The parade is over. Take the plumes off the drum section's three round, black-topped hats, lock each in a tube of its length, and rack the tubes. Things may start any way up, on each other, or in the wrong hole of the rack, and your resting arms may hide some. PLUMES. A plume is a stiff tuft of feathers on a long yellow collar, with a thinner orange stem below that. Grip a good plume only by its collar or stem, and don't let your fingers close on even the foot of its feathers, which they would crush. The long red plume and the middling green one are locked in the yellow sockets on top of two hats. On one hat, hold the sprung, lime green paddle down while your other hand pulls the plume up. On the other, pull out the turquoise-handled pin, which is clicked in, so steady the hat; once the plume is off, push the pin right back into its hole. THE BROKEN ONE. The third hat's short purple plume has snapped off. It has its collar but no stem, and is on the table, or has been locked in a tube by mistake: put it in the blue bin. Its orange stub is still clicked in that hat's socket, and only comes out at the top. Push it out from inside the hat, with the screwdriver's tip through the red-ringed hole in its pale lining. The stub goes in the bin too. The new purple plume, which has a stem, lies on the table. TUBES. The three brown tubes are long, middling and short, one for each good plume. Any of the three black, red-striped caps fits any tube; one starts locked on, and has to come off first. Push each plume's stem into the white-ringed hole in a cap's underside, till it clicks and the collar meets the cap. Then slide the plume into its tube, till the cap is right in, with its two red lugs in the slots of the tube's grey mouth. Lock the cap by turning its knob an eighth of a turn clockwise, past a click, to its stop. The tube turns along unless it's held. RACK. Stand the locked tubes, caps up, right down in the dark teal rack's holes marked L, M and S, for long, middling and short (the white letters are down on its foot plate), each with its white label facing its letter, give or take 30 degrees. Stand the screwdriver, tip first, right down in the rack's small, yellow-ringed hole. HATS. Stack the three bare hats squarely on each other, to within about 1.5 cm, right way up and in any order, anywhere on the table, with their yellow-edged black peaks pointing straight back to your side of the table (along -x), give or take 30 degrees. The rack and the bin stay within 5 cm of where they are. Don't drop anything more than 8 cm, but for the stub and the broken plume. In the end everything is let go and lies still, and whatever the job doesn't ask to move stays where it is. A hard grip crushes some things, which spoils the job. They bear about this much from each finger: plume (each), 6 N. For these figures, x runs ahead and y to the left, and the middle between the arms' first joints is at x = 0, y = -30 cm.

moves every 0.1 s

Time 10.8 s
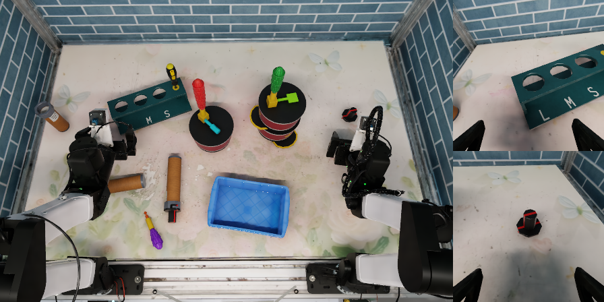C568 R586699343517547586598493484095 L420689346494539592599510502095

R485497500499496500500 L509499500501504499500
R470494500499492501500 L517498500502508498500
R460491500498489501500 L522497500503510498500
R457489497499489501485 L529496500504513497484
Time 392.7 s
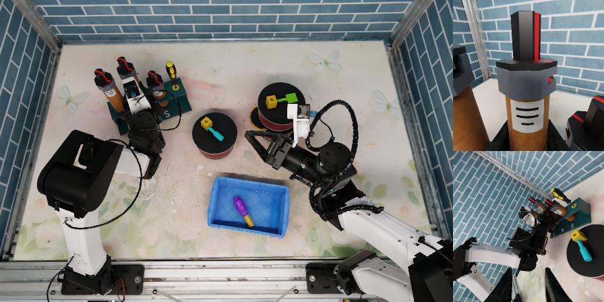C568 R510657325415501552528585544034 L433682374462500593593500538037

L501501495
L501500495
L501501495
L501501495
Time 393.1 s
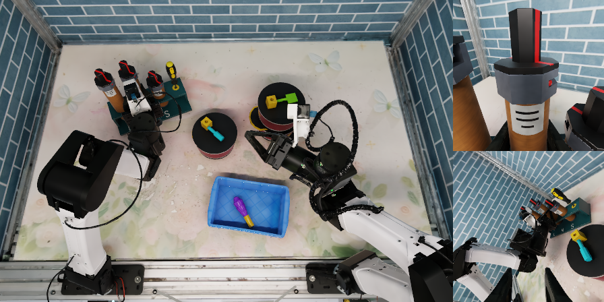C568 R510657325415501552528585544034 L434683373463501593593500537037

L501503495
L501504496
L500506497
L500508498
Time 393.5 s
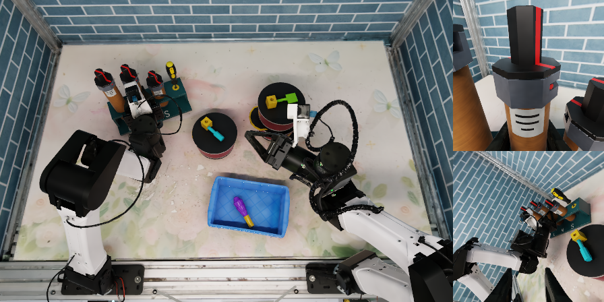C568 R510657325415501552528585544034 L434685372464502593593501536037

L500504499502497500500
L499500499502497500500
L499496499503497500500
L499494499503497500500
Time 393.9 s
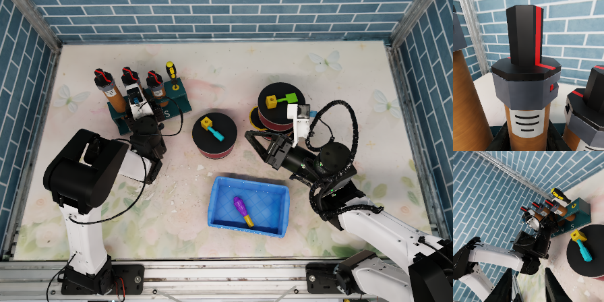C568 R510657325415501552528585544034 L434687372464502593593501536037

L499494499503497500500
L499494499503497500500
L499494500503498500500
L499495500503498500500
L499495501
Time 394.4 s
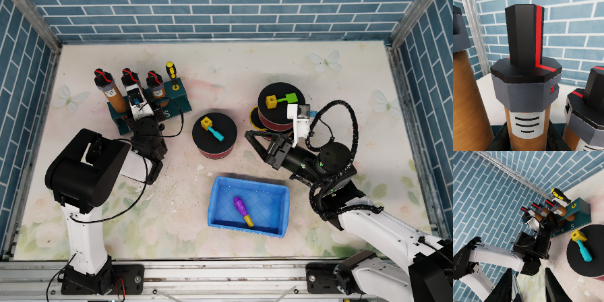C568 R510657325415501552528585544034 L434687371462501593593501538037

L499495501
L499496501
L499497501
L499498502
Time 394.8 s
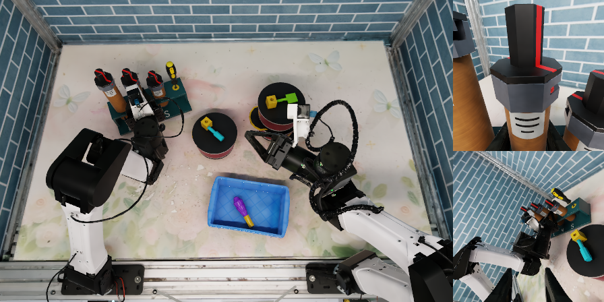C568 R510657325415501552528585544034 L434686371461500592592501539037

L499498502
L500499501
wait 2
L500503501
L501506501
L501506501
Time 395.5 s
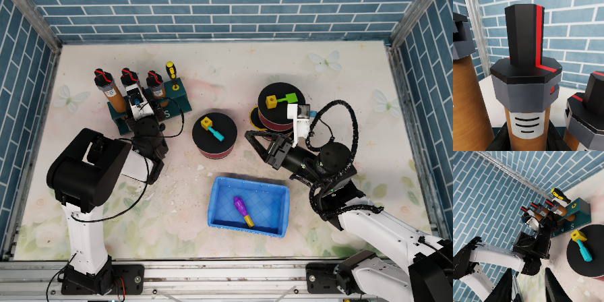C568 R510657325415501552528585544034 L434686372461499592592500539037

L501507500
L501507500
L501507500
L501507500
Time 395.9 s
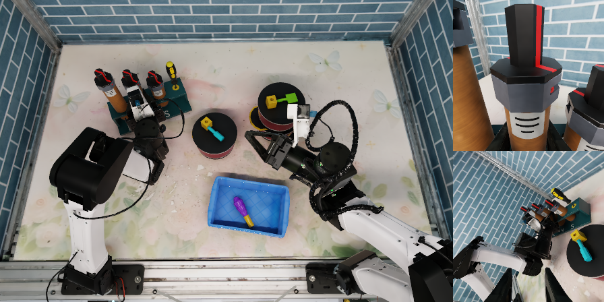C568 R510657325415501552528585544034 L434687371461499592592500539037

L501506500
L501506500
L501506500
L501506501
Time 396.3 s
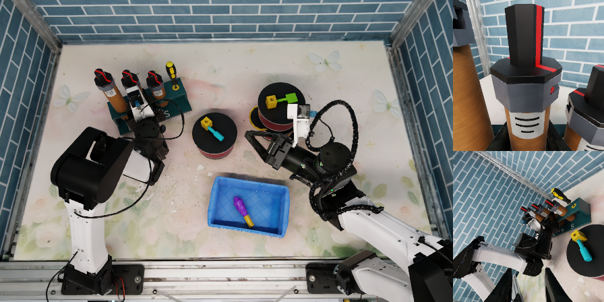C568 R510657325415501552528585544034 L434687371461498592592499539037

L501506500
L501506501
L501506500
L501505500
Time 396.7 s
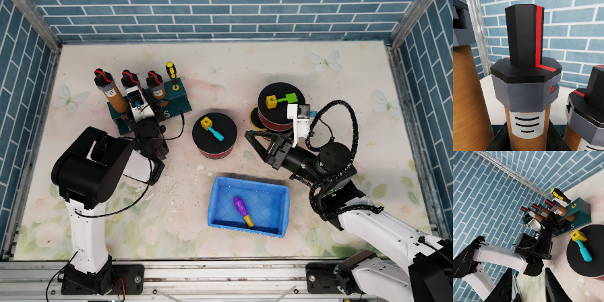C568 R510657325415501552528585544034 L434687371461498592592499539037

L501505500
L501505500
L501505500
L501505500
L501505500
L501505500
L501505500
L500505500
L500505500
L500505500
L501505500
L501505500
R495501512501502492500 L501503500
R490501525503505485500 L501501499
R487501536505508479500 L501501499498500501514
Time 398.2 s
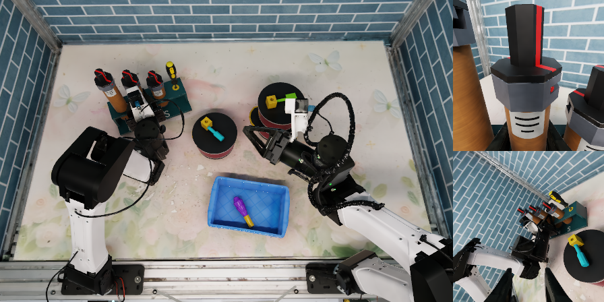C568 R508655329416505554534582546034 L434688372461499592592500539040

R488506540506511476500 L500501499498500501514
R494515535504512473506 L501495494500500500508
R500517532504512472506 L503486490503500499500
R506514527503512471506 L506482482503500499500
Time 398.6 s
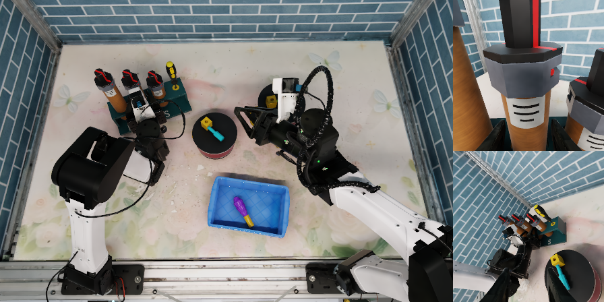C568 R506655340425519563556569546039 L435690371462502592592502538050

R509511523503511471500 L509477476503500499500
R513511517501510470505 L511471469504499499500
R516512514499509470500 L510464466507498498500
R521514510497509469500 L509461468503501498500
